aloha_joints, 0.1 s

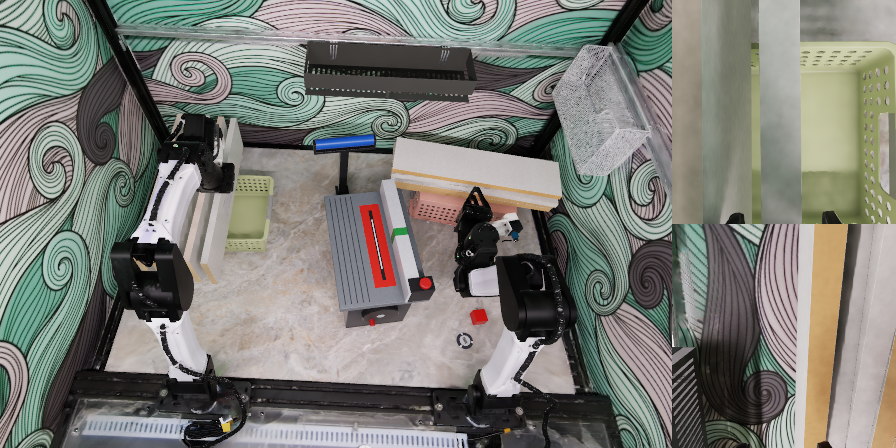R joints 4 110 37 73 14 90, 477 -311 173, 98 -18 2, 2 0 -100, 29. L joints 3 109 103 -59 0 0, 459 318 192, 42 1 -91, 2 -100 0, 34. Camera -122 28 1000, 51 0 -86, 4 -100 2
[0.047, 1.910, 1.793, -1.026, 0.004, 0.008, 0.36, 0.074, 1.915, 0.647, 1.276, 0.253, 1.571, 0.31]

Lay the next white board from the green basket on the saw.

[0.047, 1.910, 1.784, -1.019, 0.005, 0.012, 0.35, 0.054, 1.849, 0.623, 1.206, 0.163, 1.571, 0.32]
